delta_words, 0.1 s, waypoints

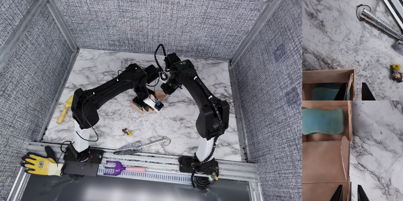R 98 760 454, -17 98 13, 67 3 74, 20. L -3 762 353, 26 93 -27, -66 -3 -75, 21. Camera 915, 1 89 46, 100 -2 0

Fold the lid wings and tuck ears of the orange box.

R down 2 tipright 1 open 2 L right 0 tipnear 1 open 1
